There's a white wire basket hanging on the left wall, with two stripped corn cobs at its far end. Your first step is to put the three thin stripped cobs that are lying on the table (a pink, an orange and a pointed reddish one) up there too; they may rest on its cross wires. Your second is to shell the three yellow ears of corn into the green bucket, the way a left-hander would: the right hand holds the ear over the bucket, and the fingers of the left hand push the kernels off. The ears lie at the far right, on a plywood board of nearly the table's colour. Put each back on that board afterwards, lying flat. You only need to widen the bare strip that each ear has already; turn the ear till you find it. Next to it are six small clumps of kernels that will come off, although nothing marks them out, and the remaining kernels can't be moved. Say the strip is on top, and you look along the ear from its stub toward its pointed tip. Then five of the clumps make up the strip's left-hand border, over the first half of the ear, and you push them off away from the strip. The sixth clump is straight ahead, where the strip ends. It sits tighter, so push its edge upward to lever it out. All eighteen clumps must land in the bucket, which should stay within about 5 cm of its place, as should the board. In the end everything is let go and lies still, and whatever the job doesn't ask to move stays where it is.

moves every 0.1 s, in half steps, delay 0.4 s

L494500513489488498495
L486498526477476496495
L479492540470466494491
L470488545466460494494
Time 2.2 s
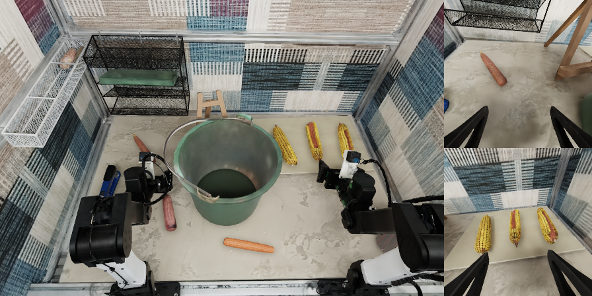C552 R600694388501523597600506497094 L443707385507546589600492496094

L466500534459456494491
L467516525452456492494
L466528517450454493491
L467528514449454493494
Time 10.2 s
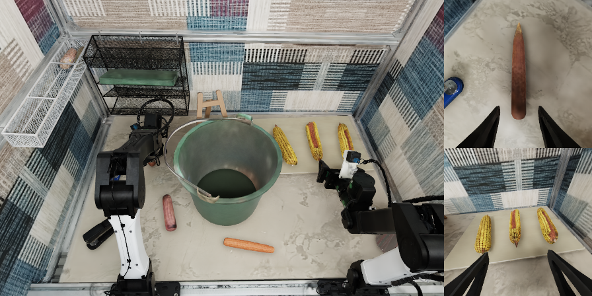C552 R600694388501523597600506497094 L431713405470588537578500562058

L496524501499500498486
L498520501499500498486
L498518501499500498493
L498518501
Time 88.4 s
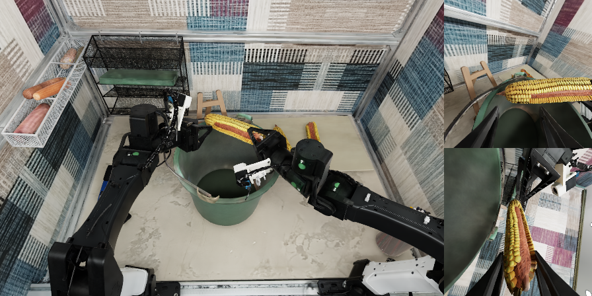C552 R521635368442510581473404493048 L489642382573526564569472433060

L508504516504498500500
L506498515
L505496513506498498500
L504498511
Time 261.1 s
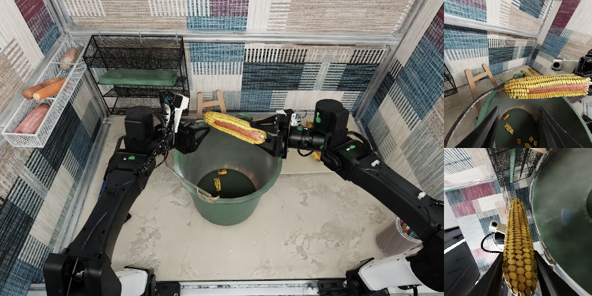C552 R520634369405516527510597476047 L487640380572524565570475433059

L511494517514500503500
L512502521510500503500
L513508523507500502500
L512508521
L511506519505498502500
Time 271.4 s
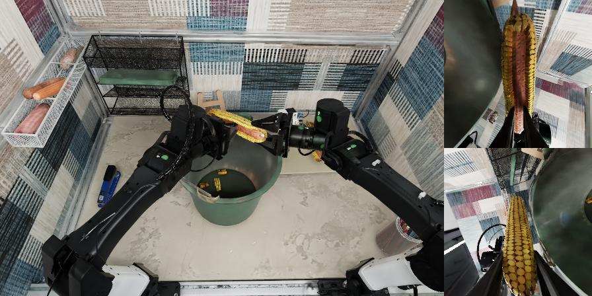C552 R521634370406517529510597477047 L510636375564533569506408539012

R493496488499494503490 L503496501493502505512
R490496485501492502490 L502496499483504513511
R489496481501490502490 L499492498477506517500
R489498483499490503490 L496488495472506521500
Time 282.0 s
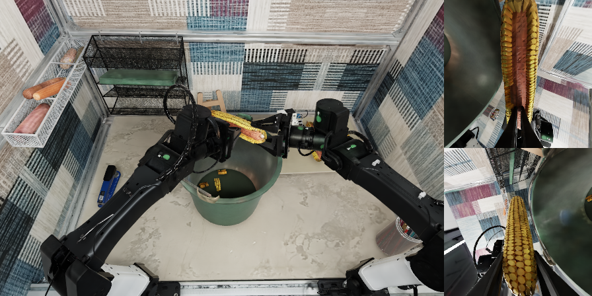C552 R521635370406517528511596476047 L512635372564537567508410542006

R496502495 L507510508
R495502493 L507508506
R495500491 L505508502497500503512
R494498489501494502490 L504504500493502505512
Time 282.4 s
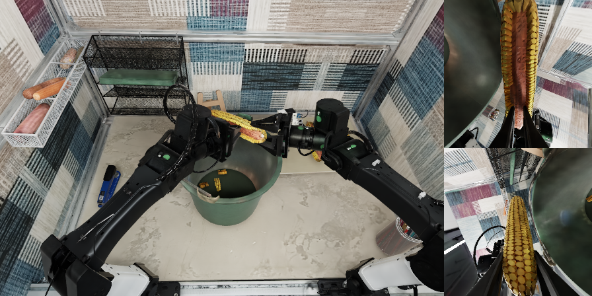C552 R521634370406517529511597476047 L513635372564536568508409542013

R493498488501492502490 L503504497485504512511
R489496483500490504490 L502500495478508517500
R489498483499490503490 L497494492473508520500
R489500483499490503490 L497496491472510523500
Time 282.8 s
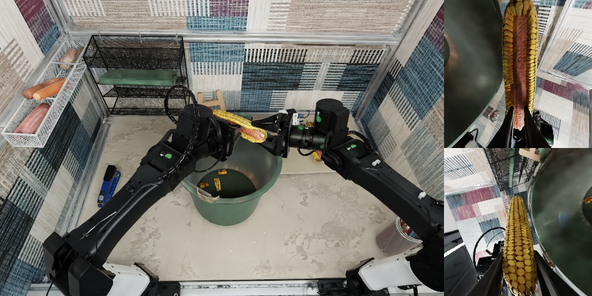C552 R522635371407519531511596475047 L513636373563538568508410543019

R489502481496490501490 L498500488472514523500
R488504479496490501490 L499502485472516523500
R488504479496488501490 L496500482475514518506
R488504479496488501490 L495500481478512515506
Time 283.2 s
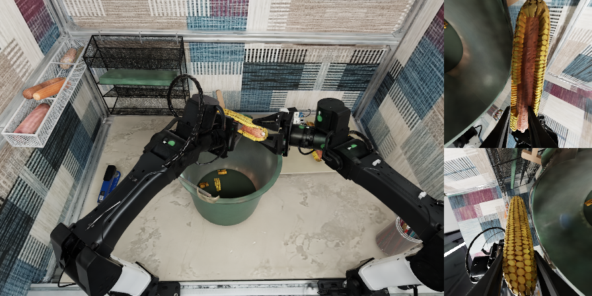C552 R522634372407517532510597477047 L513636373560551562516416553026

R488504479498488501490 L488494473492510503500
R488504479498488501490 L481488466504506494500
R488506479498490501490 L477480462520502484495
R493502486498492501490 L477468460531498476495
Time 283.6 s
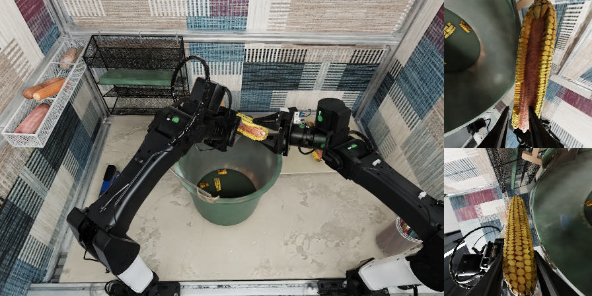C552 R522634372407517533510597476047 L513636373555566552527427563030

L490464467538494469481
R509504514502506499490 L502462476541492468484
R513504525501512497490 L507458491533492473491
R513506525501514497490 L507456502528492477489
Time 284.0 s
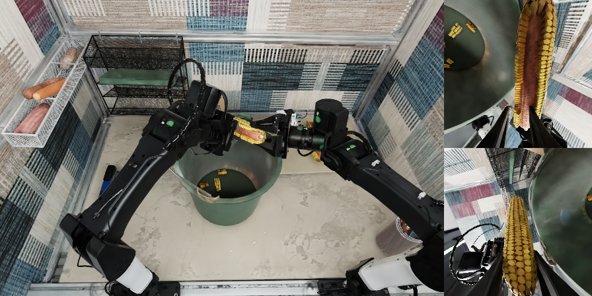C552 R520634368405517526511596476047 L510637369557564552527426561028

R510506522501512497490 L509456507525494480490
R510506520499512498490 L508468499520496484500
R507506512499508498490 L508474497513498489500
R503506508 L508478497510500492500
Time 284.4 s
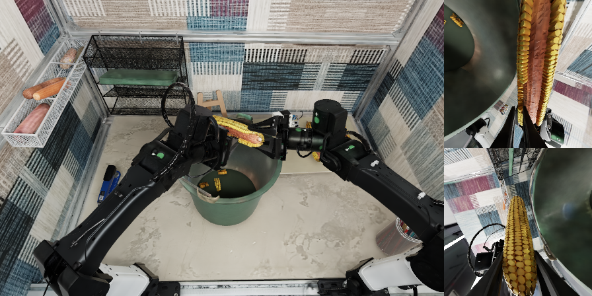C552 R519634366404516522511597476047 L510637365562549561517416551006

R501506504 L508480497508502493500
L501486497504502494500
L499494496
L498498494
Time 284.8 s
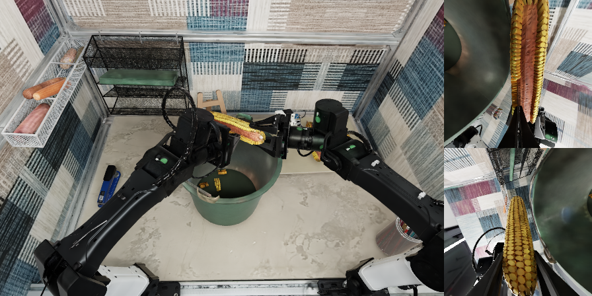C552 R520634368405517526510597476047 L512635367562541567511411545000

L498500494
L496500495
L496502495
L498500494
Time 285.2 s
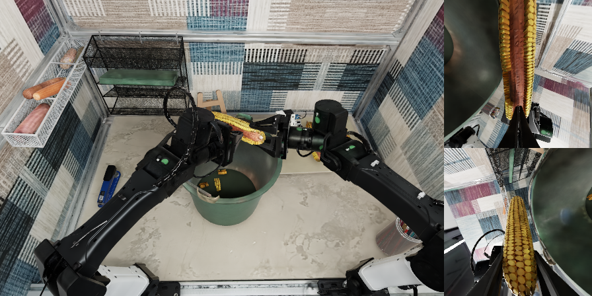C552 R520635369405517527511596476047 L513633367563538568509410543000

L497498492
L498494494
L498494494
L498494494
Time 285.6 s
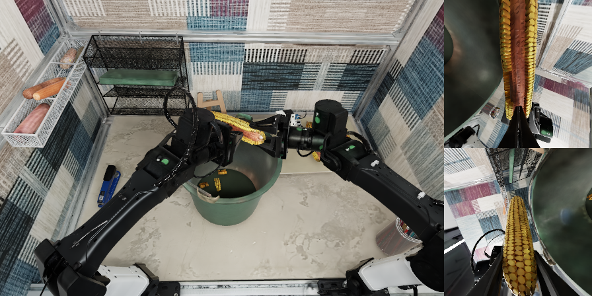C552 R520635369405517527511596476047 L513634367563538568509410543000

L496496495
L497496497
hold
hold
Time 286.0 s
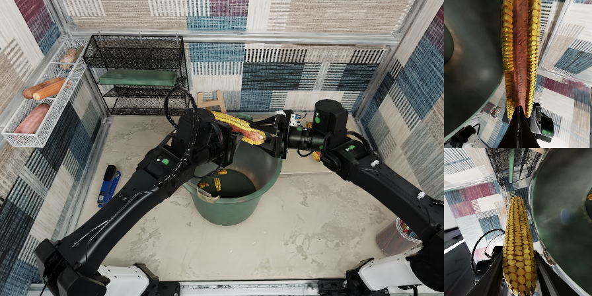C552 R520635369405517527511596476047 L514634367564538567509410543000

hold
hold
L505506507
L509508512
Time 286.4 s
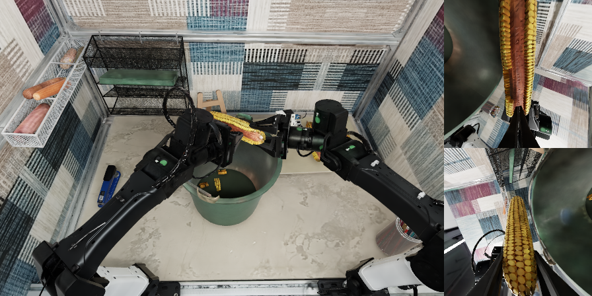C552 R520635369405517527511596476047 L513633366564537567508410542000

L514512516
L518514521
L519514523500500500514
L519508523502498499506
L516502520504498499505
R497496497 L513504517
R497496497 L511502513502500499509
R496496495 L509502512502500499507
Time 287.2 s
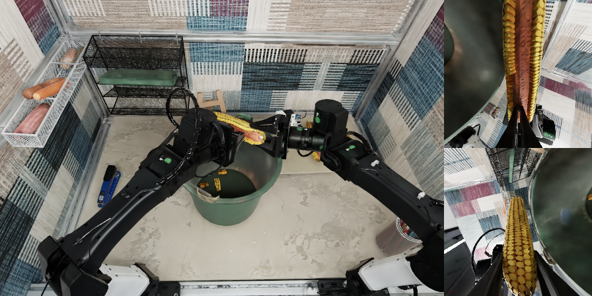C552 R520635369405517527511596476047 L514635368563539567509411544003

R496496495 L509504512
R496496495 L508506510
R495496493 L507504508
R495496491 L504504505
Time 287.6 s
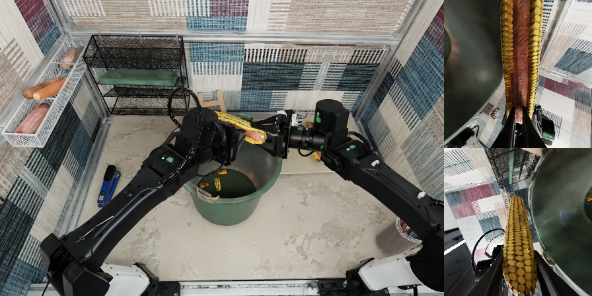C552 R521635370406517528510596475047 L515635369564538567508410543011

R494494489 L503502503497500503512
R494494489501494502490 L503502501495502504512
R493494488501494502490 L502502499487504511512
R490494485501490502490 L501496497480506516500
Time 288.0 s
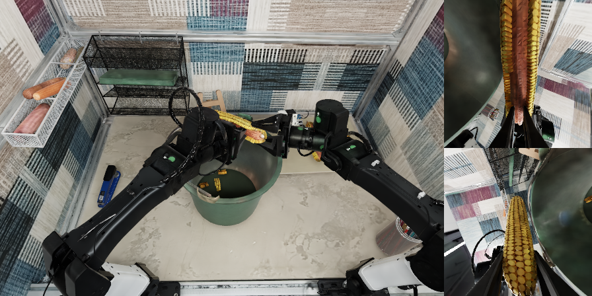C552 R521636371406518530511596475047 L516635370563537568508410542013

R490496485501490502490 L498492494475508520500
R491496482501490502490 L499494492473510520500
R489498481500490500490 L500496487473514519500
R489500481500490500490 L500498487473514519500
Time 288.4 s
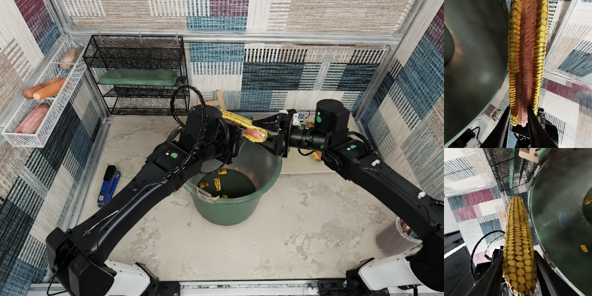C552 R522635371407518531510596475047 L516637370562542566511412545025

R489500481500490500490 L497498486476514515505
R488500479500490500490 L496496482480512514505
R488500479500490500490 L489492476494508502500
R489500481500490500490 L481486471506504493500
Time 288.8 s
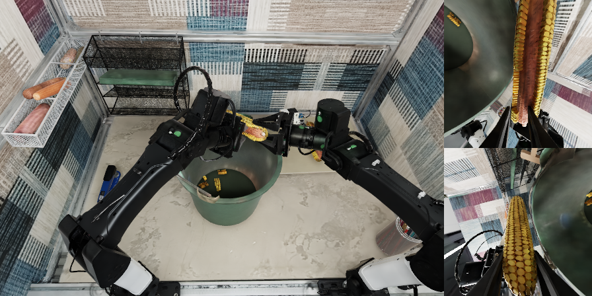C552 R522635372407517532509596475047 L516636370557560556523422559026

R490500480500490500490 L478478463521502482496
R496498489502494499490 L480466463532500471500
R503498503 L493462469538500465481
R513498517504508499490 L504460477539498462483
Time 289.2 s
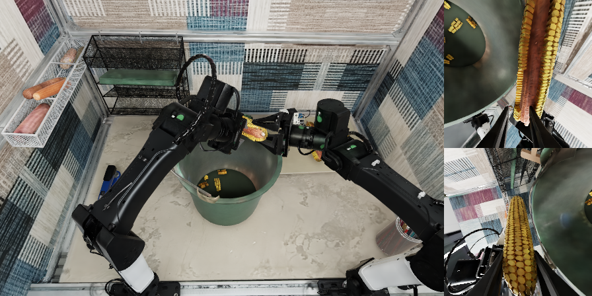C552 R522635371407517531509596475047 L515636369554568549530430565030

R515500524501512497490 L508456488533498469492
R515500524501514497490 L512452498527504471490
R512500521501512497490 L511454502523508470490
R510500520501510497490 L510466498516510475500
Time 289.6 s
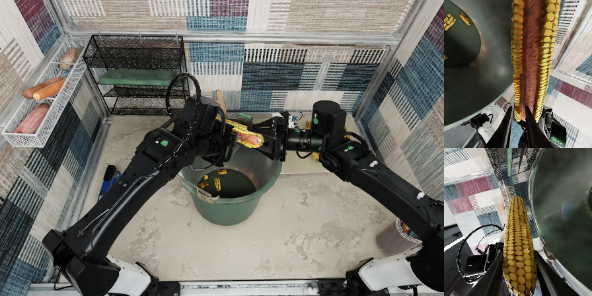C552 R519635366404516522511596475047 L512637363561557556522421556015

R507500514500508500490 L509474495512512481500
R503498508 L504472499509510484500
L501476502508508488500
L498484501505506492500
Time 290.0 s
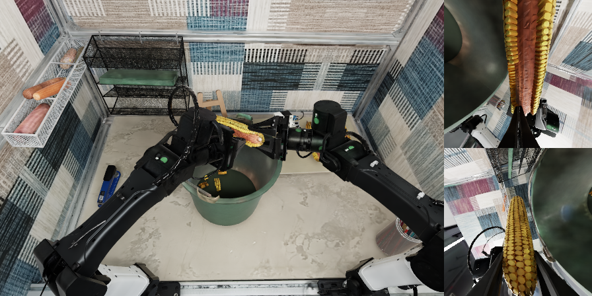C552 R519635367404517524511596476047 L516635363568543559514413547000

L497492497502504495500
L494496496
L490498497
L490498497
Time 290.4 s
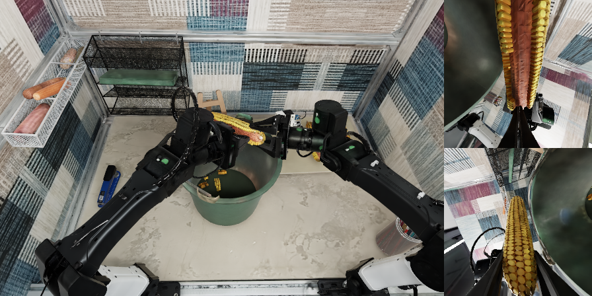C552 R520635369405517527511596476047 L518633363573537558510411544000

L490498497
L490496497
L492494496
L494490496
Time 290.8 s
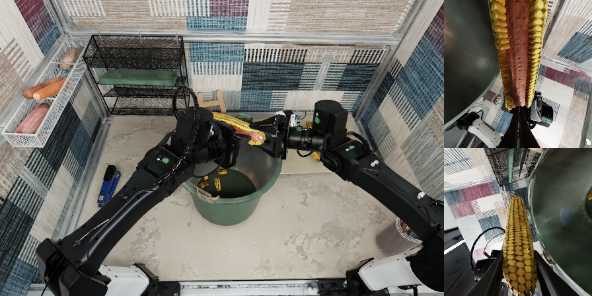C552 R520635369405517527511596475047 L518632363575535556510410543000

L496490495
L498492494
L499496496
hold
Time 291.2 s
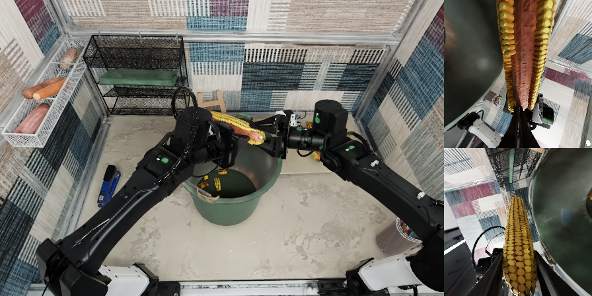C552 R520635369405517527510596475047 L518633364575536556510411544000

hold
hold
L505502507
L511504513502500499500
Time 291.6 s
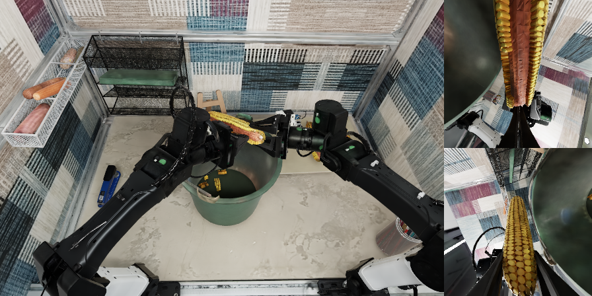C552 R520635369405517527510596475047 L517632363575534557509410543000

L515508518
L519512523
L521520522498500501514
L520520520498500501506
L516516513498500501505
L513512512
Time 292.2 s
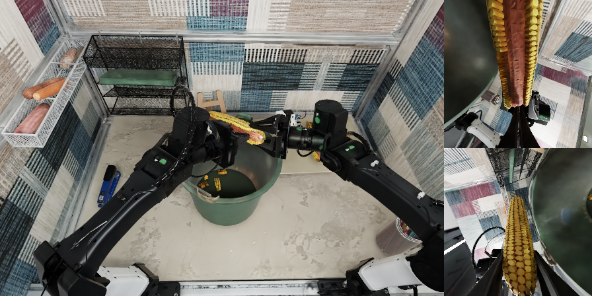C552 R520635369405517527510596475047 L518631364575533557508409542000

R498502494 L511510513498500501509
R498502494 L509510512498500501507
R498502494 L510514511
R497502492 L512514508
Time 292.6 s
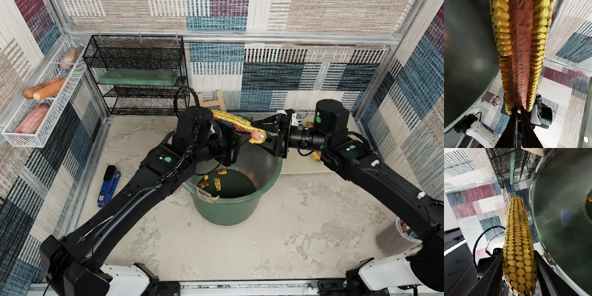C552 R521635370406517528510597476047 L519633366575533557508409542005

R497502492 L509512507
R495502491 L505510507
R494500489 L502508506495500504512
R494498489502494499490 L501506504493500505512
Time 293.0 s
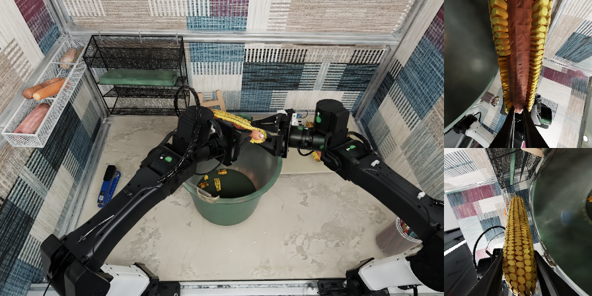C552 R521635370406517529510597476047 L519633366576532557508409541013

R493496488500492500490 L501506502485502512510
R489496483501490502490 L502506499477506519500
R489494483501490502490 L499498496474508522500
R489494481501490502490 L495496493472508523500
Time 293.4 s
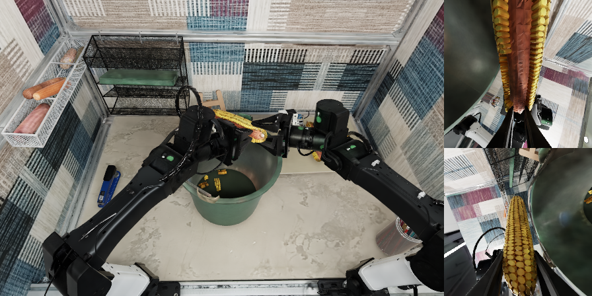C552 R522635371407518531510596475047 L520633367575533557508410542019

R488496479501488502490 L493498492475510524500
R488496479500488500490 L491500493475510524500
R488496479500488500490 L490498491480510520506
R488498479500488500490 L488498490483508517506
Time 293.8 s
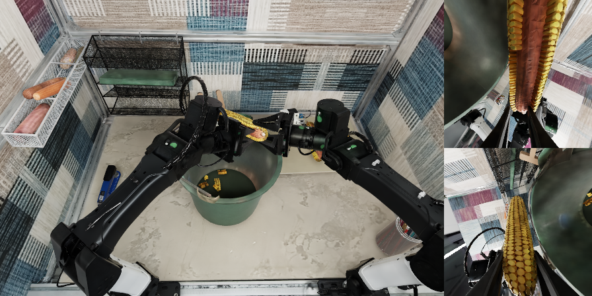C552 R522635372407518533510596475047 L521635367574544551515416551026

R488498479500488500490 L481492484496504506500
R488498479500488500490 L478488480506500498500
R489498483500490500490 L476486481511498494500
R494494489501494502490 L477480485517496489495
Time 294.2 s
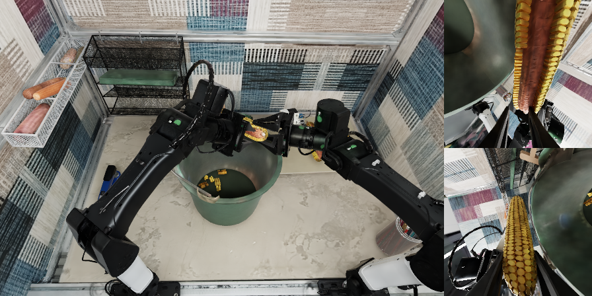C552 R522635372407518532510596475047 L520635366569561539528428563030

R501492502 L481474494522496485495
R506494511 L482472498524494485500
R508494516503508501490 L480470499524492485500
R510496520503510501490 L481470501520492486500
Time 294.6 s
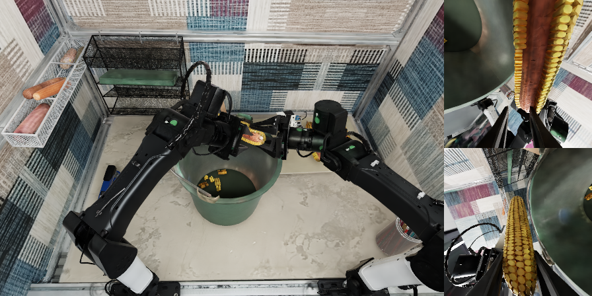C552 R520636368405518526511596475047 L518635362569563536530430564030

R510496520502510499490 L480468499527488480484
R510498520502512499490 L480468499535486474484
R509500518502510499490 L482470496528488479491
R509504518499510498490 L487458500522492483500
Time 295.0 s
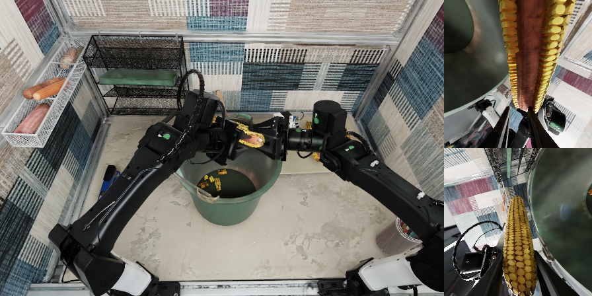C552 R519635367404517522511596475047 L518635361573555541525423558027

R507506512499508498490 L493450505517494487500
R505506509499506498490 L493464498512496491500
R505506507 L492474495507496495500
R503504503 L489480493505496496500
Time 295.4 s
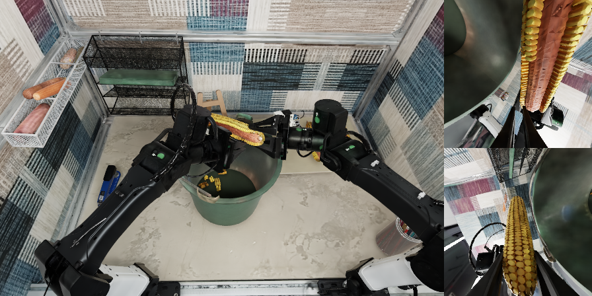C552 R519634367404516524511597477047 L515636360574545550517416551011

R502504499 L490484491
R499504498 L491488493
R499504498 L497496497
R499504498 L500504500
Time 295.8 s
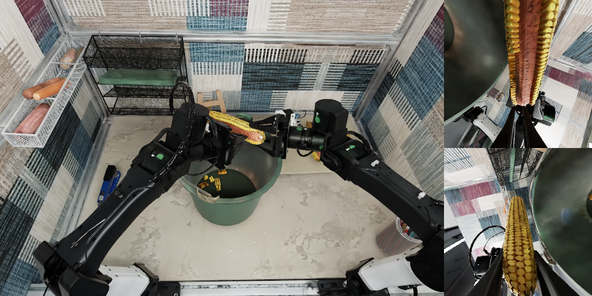C552 R520634369405517526511597477047 L516633362575540552513413548010

R499504498 L503508501
R499504498 L501508502
R499504498 L501508502
R499504498 L503506501
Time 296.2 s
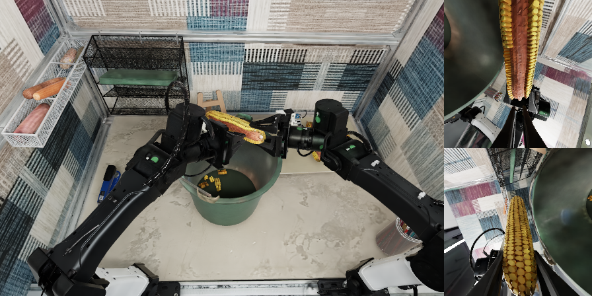C552 R520634369405517527510597477047 L514630361575537554511412546010

R499504498 L503506501
R499504498 L503504501
R499504498 L501504502
R499504498 L501504502
R499504498 L501504502
R499504498
R499504498
R499504498
R499504498
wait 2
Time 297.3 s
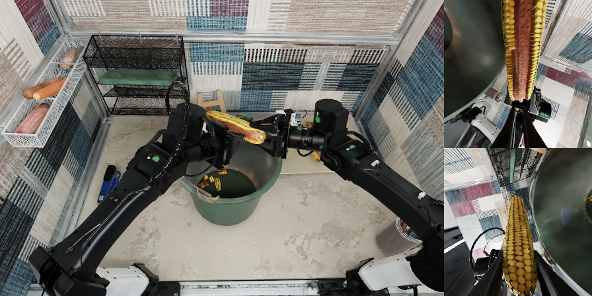C552 R520634369405517527510597477047 L515630361575538554511412546010

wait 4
R512500510506506498490 L493498494
R523498521513510495490 L488494490
R553498551533524486490 L476492481508504510500
R580494577549538477490 L462486473516506520500
R599500595562548466490 L466482476517506517500
R609508605568552460490 L474478482514504510500
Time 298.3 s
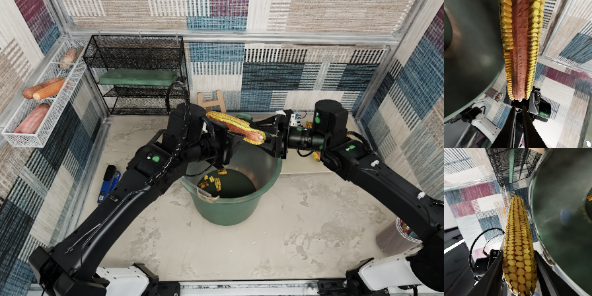C552 R520635369405517527511597476047 L515630361575538554511412546010

R611530608567550450490 L486476490512502504500
R611544610566548443490 L489478493509500501500
R603568605563542434490 L490476495508500499500
R595588601561538428490 L490476495508500499500
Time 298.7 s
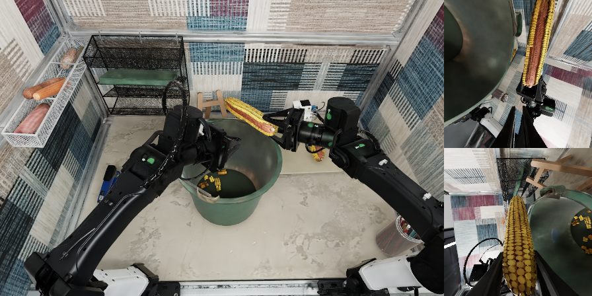C552 R532636380413519546518598495047 L512632358573543553519412544010

R581616592552532423490 L479482491523508521505
R572634584545528421490 L472490489536516544505
R563638573540524419490 L465506485544522562516
R559632566542520416490 L461522487547526574513
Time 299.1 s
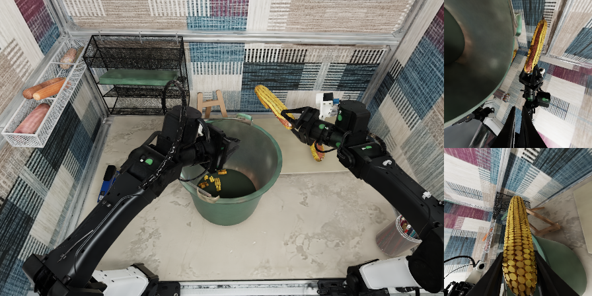C552 R547642392429523567541590513047 L511632358573543553521412542010

R556626558541518414490 L459536487545530581519
R554622553538516413490 L458538486546532585513
R549612546535514417490 L459536487545534586507
R543600542533512422490 L458538490541536587500
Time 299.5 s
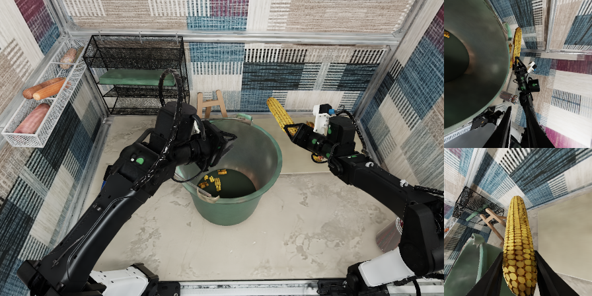C552 R558669402449535579576562521047 L507628356569546556539411524024

R531580533528508432490 L460532491534534581500
R526564529526508439490 L464530494530532576500
R520546525523508457490 L473532495522528564500
R515536522519508472490 L477532496516524556500
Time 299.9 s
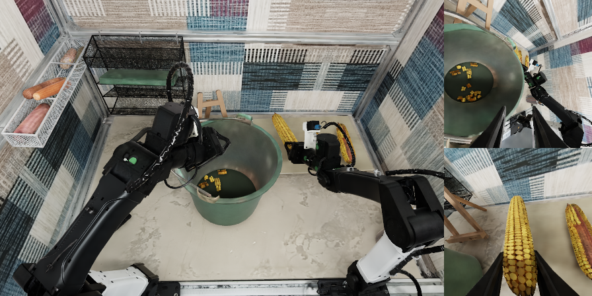C552 R565694407468544584594523523047 L501631354558556558571430496040

R513528517515508484490 L483526500511518541500
R509526514512506491490 L490522502507512531500
R506524511509506497490 L495516504503508520500
R503522509508506499490 L500514504500504513500
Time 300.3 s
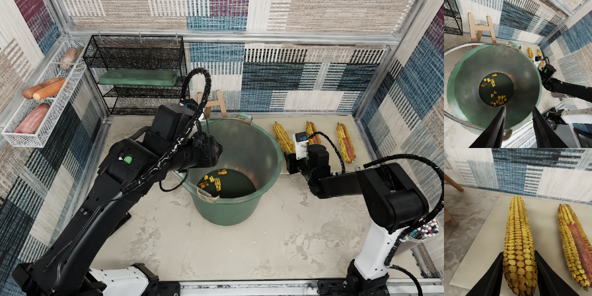C552 R568707409480545587597495525047 L496632352548564560587459474040

R505518507506506500490 L501512504500502506500
R505514507506506500490 L503510503
R505510507504506499490 L504510505
R507510506504506499490 L504510505
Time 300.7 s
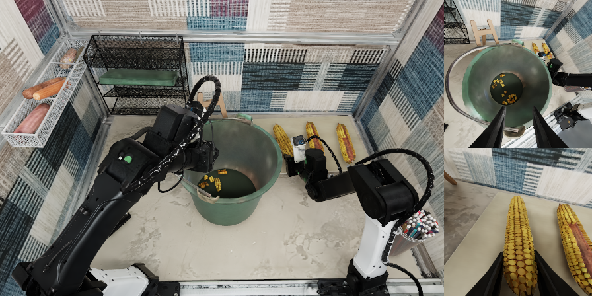C552 R569711410482543589596489525047 L494634352543567560590472466040

R506510504502508499490 L503510503
R506510504502508499490 L503508503
R506512504502508499490 L503506501
R504512505502506499490 L503506501
